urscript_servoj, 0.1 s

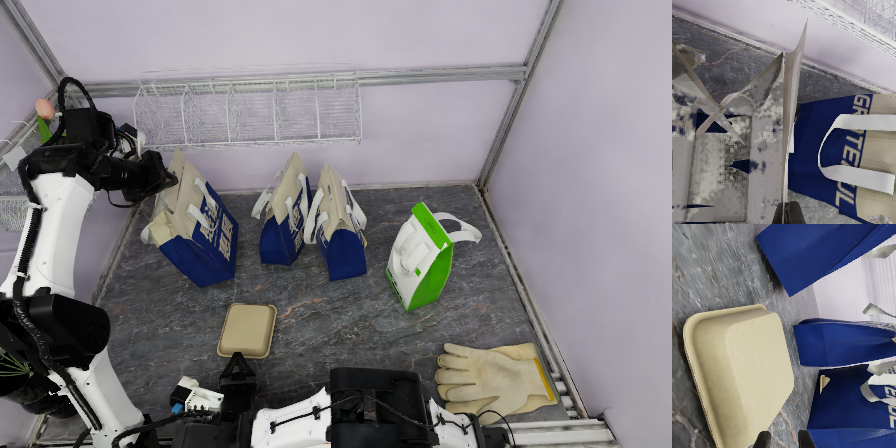R joints 89 122 74 -6 69 -20, 166 141 92, 94 19 -29, 33 -26 91, 12. L joints 4 112 128 -65 22 -20, 491 279 308, 62 -33 -71, 11 -87 49, 1. Camera -88 -67 824, 64 -1 -77, -4 -100 -2
servoj([1.5600, 2.1329, 1.2964, -0.0965, 1.2077, -0.3502]) # right
rq_move(221) # right
servoj([0.0784, 1.9496, 2.2272, -1.1416, 0.3791, -0.3476]) # left
rq_move(252) # left

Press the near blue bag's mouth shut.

servoj([1.5518, 2.0652, 1.3410, -0.2675, 1.1978, -0.0361]) # right
rq_move(205) # right
servoj([0.0466, 1.8698, 2.0518, -0.9734, 0.4189, -0.4594]) # left
rq_move(255) # left
